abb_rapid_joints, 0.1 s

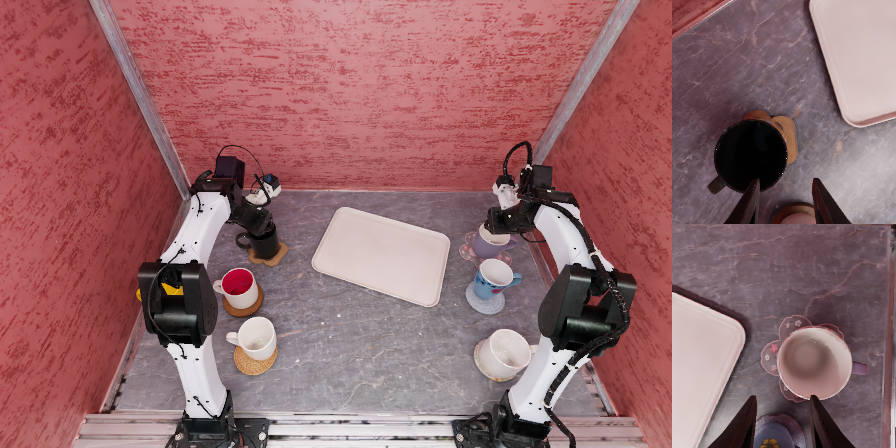R joints -11 111 99 -50 -8 -13, 474 -374 161, 49 3 -87, 7 -100 0, 40. L joints -1 112 104 -57 17 31, 467 249 169, 39 -29 -87, -58 -81 1, 39. Camera -119 62 883, 63 0 -77, 0 -100 1
T_ROB_R: MoveAbsJ [-11.2,110.6,99.1,-49.9,-8.3,-13.1], vmax, fine, tool0;
T_ROB_R: g_MoveTo 39.6;
T_ROB_L: MoveAbsJ [-0.6,112.0,104.1,-57.4,17.0,30.7], vmax, fine, tool0;
T_ROB_L: g_MoveTo 39.5;

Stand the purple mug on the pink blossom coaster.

T_ROB_R: MoveAbsJ [-11.1,111.1,98.8,-49.8,-8.5,-13.0], vmax, fine, tool0;
T_ROB_R: g_MoveTo 40.4;
T_ROB_L: g_MoveTo 40.2;
